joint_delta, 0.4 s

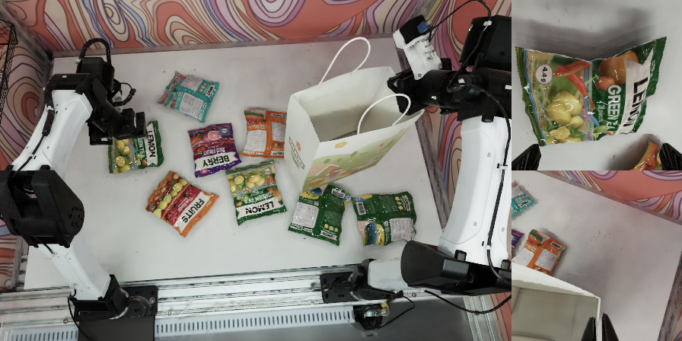R joints -15 92 111 -74 -24 -31, 376 -334 333, 60 27 -75, 41 -91 0, 4. L joints -4 120 103 -72 2 -9, 406 271 94, 1 -4 -100, 9 -99 4, 90. Camera 31 -43 890, 31 -2 -95, -7 -100 0

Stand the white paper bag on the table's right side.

R423493492556556556498 L498514519480480503501
